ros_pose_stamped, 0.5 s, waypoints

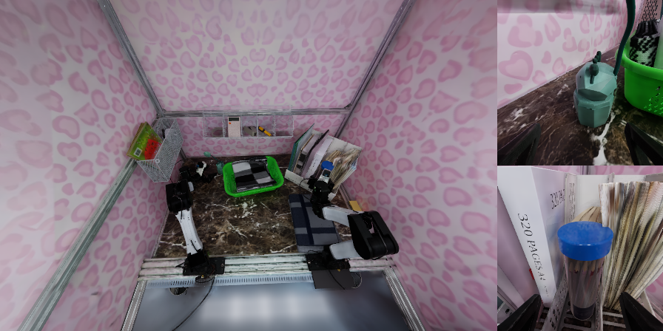R 390 -354 163, 85 -50 -17, -50 -87 1, 79. L 562 327 58, 65 -74 -17, -75 -66 -1, 88. Camera -108 66 898, 64 0 -77, -3 -100 -2
right_pose: {position: {x: 0.3904, y: -0.3542, z: 0.1630}, orientation: {x: 0.740, y: -0.195, z: 0.621, w: 0.171}}
right_gripper: {position: 0.0794}
left_pose: {position: {x: 0.5620, y: 0.3269, z: 0.0576}, orientation: {x: 0.694, y: -0.321, z: 0.588, w: 0.263}}
left_gripper: {position: 0.0879}

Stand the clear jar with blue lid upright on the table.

right_gripper: {position: 0.0799}
left_pose: {position: {x: 0.5577, y: 0.3247, z: 0.0477}, orientation: {x: 0.696, y: -0.316, z: 0.581, w: 0.281}}
left_gripper: {position: 0.0876}
